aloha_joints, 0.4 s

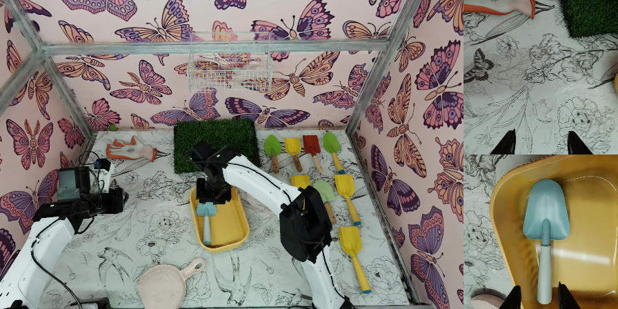R joints 43 121 109 -66 -6 42, 325 26 117, 8 23 -97, 5 -97 -23, 32. L joints 5 67 50 -35 12 5, 320 295 163, 62 -17 -76, -11 -99 13, 46. Camera -107 -40 888, 63 -1 -78, -2 -100 0
[0.083, 1.173, 0.880, -0.608, 0.217, 0.082, 0.51, 0.748, 2.114, 1.909, -1.146, -0.107, 0.729, 0.35]

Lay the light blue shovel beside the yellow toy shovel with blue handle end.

[0.083, 1.173, 0.880, -0.608, 0.217, 0.082, 0.50, 0.789, 2.097, 1.680, -0.939, -0.097, 0.766, 0.36]
